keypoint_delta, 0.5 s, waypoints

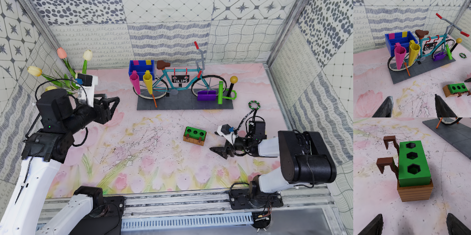R 164 815 365, -84 44 31, 36 4 93, 74. L -225 538 394, 43 39 81, 90 -16 -40, 49. Camera 858, -1 86 51, 100 1 0

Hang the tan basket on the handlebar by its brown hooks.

R512525508486462488478456501 L500500500504499499495499502
